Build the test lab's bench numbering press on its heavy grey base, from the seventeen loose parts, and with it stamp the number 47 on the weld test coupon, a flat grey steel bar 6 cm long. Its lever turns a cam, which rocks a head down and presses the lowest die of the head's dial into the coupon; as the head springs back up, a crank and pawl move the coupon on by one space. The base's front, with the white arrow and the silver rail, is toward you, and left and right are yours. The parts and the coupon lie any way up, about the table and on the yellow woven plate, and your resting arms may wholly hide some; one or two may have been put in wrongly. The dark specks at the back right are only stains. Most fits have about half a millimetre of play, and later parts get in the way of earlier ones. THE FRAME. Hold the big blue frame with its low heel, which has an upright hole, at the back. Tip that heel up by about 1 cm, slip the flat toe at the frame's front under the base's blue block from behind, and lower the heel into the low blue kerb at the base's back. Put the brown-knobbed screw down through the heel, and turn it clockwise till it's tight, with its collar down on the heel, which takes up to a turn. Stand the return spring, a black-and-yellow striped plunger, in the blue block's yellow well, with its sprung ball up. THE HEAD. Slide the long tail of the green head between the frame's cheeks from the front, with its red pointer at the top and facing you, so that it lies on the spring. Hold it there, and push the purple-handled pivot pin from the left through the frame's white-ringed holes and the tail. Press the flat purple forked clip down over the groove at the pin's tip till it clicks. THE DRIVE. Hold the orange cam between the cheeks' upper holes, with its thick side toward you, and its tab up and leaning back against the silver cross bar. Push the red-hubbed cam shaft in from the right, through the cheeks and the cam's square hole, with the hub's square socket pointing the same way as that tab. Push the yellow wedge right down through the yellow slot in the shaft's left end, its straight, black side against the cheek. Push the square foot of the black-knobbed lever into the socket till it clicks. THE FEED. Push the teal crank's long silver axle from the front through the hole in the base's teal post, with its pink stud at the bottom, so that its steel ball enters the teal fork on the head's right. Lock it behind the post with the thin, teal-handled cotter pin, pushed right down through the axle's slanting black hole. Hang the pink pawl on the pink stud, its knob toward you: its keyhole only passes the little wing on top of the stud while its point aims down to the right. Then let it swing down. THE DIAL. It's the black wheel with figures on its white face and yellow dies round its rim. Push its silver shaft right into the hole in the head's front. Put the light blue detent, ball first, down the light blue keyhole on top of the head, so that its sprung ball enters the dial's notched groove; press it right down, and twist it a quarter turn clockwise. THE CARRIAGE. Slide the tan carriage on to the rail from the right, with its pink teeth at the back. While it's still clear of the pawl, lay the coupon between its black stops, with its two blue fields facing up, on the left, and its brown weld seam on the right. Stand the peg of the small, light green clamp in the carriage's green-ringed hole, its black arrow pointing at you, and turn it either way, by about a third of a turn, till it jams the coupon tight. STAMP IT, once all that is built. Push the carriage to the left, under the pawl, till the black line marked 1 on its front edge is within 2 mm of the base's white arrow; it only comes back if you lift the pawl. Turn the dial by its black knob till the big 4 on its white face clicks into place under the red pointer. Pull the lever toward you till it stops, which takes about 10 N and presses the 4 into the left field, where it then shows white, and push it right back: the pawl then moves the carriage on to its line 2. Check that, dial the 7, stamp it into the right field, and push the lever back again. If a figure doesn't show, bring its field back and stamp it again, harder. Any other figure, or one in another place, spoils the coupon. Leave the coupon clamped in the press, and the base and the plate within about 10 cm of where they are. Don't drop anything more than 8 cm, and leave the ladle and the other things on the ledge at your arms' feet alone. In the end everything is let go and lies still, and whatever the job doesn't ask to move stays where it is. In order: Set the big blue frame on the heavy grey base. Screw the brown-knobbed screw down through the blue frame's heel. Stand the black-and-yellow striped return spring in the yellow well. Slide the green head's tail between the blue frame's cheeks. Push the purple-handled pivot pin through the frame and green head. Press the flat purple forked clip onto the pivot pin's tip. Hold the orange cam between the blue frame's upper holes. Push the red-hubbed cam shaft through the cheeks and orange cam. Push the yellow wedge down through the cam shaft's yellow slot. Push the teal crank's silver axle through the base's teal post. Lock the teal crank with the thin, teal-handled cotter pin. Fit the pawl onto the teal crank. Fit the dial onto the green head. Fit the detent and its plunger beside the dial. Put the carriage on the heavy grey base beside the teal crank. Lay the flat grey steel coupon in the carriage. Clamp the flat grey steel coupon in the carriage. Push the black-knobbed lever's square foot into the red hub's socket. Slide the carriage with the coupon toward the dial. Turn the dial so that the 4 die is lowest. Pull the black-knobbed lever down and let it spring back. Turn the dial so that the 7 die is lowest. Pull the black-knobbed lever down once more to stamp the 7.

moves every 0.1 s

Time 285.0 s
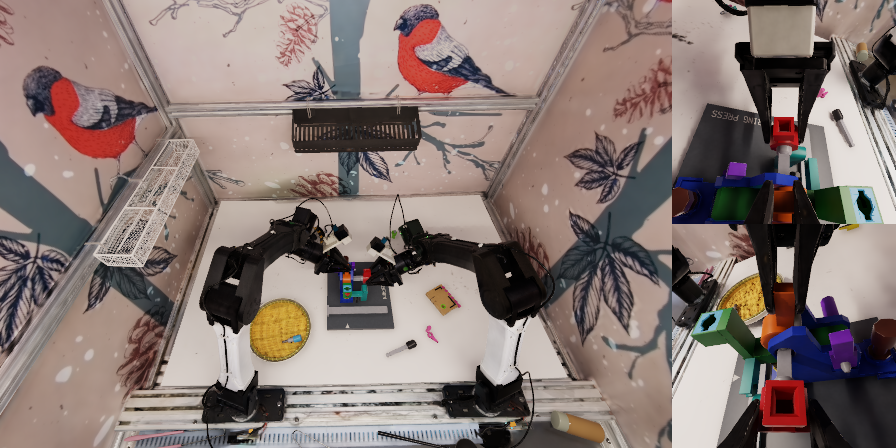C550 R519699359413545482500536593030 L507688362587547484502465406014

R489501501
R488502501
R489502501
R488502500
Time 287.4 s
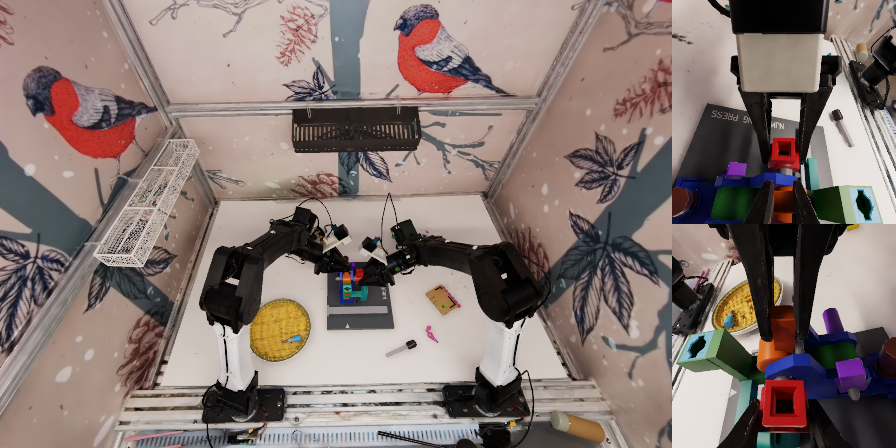C550 R514698359413546483501537593030 L507688362587547484502466406019

L500501500500500500524
L499501498499500500514
L499502496
L499502496497500501500
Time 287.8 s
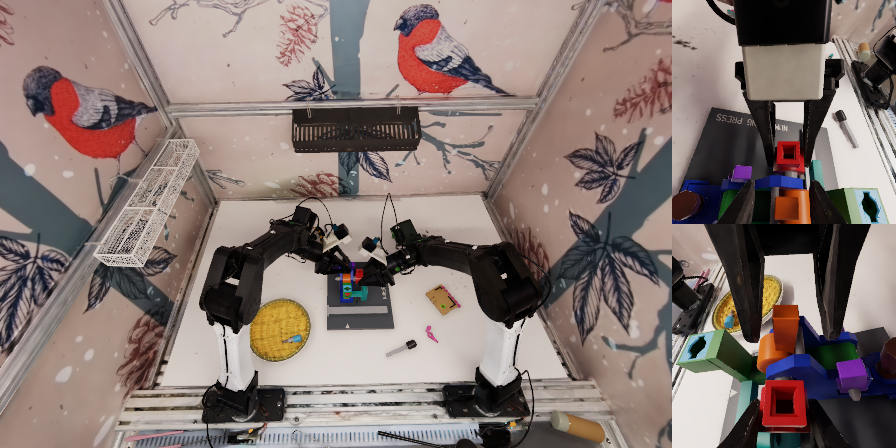C550 R514699359413546483501537593030 L507688363587547485501468405037

L499502496497500501500
L492498497497500501500
L486494499497500501500
L485492500
L486490502
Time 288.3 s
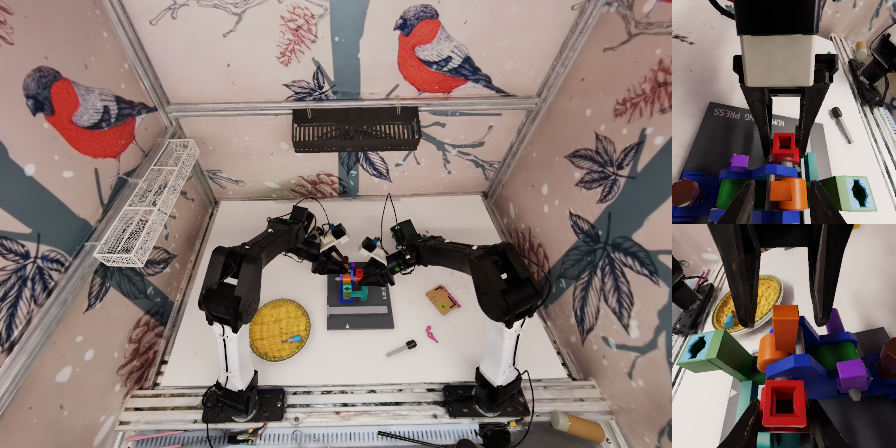C550 R514699359413546483501537593030 L505687362586548484501466406037

L489492501
L491492500
L491491501
L493493501
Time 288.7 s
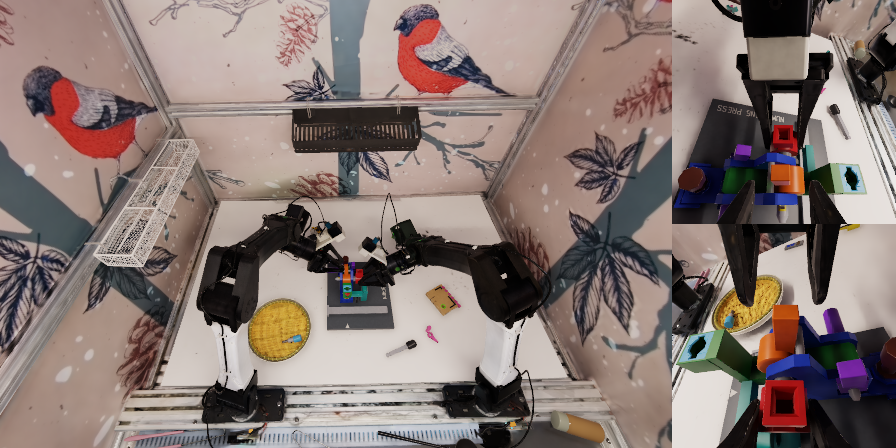C550 R514699359413546483501537593030 L502686363586548484501466406037

L495495501
L498497500
L498496501
L499496501
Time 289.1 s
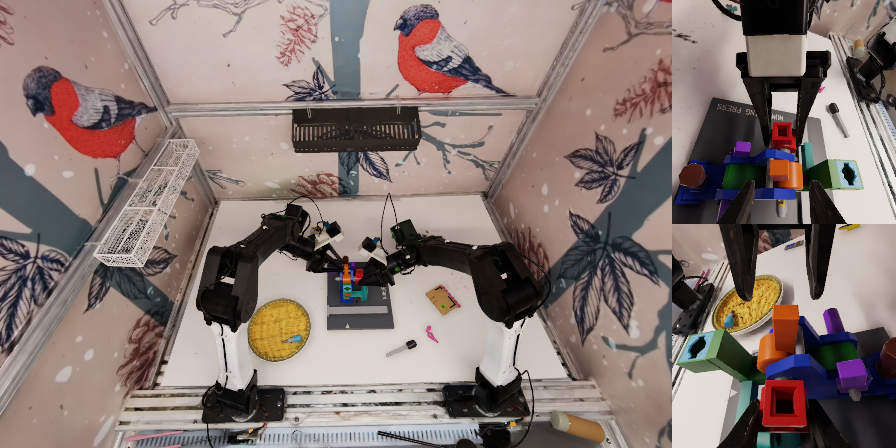C550 R514699359413546483501537593030 L501685362586548483501466406037

L499496502
L499497501
L499498501
hold
